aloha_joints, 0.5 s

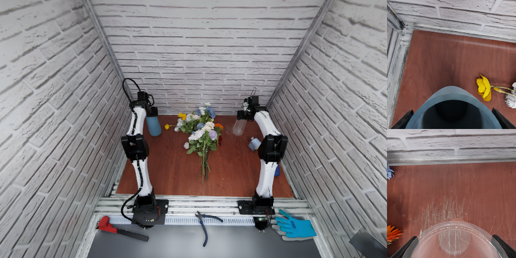R joints 0 127 123 -48 -1 0, 577 -308 171, 59 0 -80, 0 -100 0, 69. L joints 8 129 132 -57 -1 0, 566 381 195, 57 8 -82, 14 -99 0, 76. Camera -131 64 894, 63 0 -78, 1 -100 1
[0.138, 2.255, 2.305, -1.002, -0.010, -0.002, 0.84, -0.007, 2.218, 2.145, -0.845, -0.011, -0.008, 0.76]

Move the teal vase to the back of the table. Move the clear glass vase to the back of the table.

[0.132, 2.182, 2.123, -0.796, -0.003, 0.008, 0.38, -0.016, 2.140, 1.970, -0.644, -0.009, -0.002, 0.30]
